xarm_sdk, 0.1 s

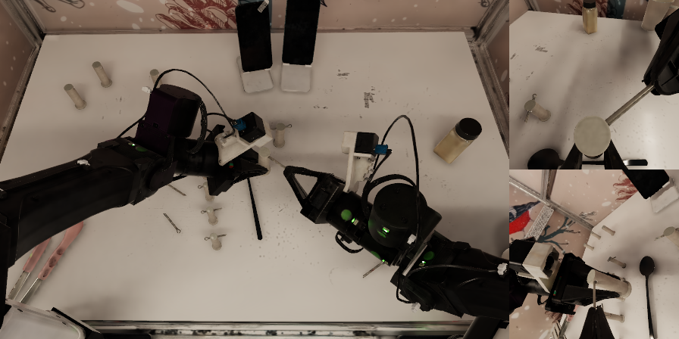R 261 -25 177, 67 72 -18, 28 -48 -83, 3. L 301 27 129, 17 -83 -53, -98 -20 0, 19. Camera 9 30 700, 44 1 -90, 1 -100 -1
right.set_servo_cartesian([261.3, -25.2, 177.0, -102.4, -31.7, -36.7])
right.set_gripper_position(27)
left.set_servo_cartesian([301.4, 27.5, 129.1, 179.7, -58.3, -78.4])
left.set_gripper_position(175)

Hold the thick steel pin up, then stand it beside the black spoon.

right.set_servo_cartesian([261.2, -25.6, 172.2, -92.7, -32.1, -41.8])
right.set_gripper_position(0)
left.set_servo_cartesian([299.7, 25.4, 131.6, 180.2, -58.9, -79.7])
left.set_gripper_position(0)
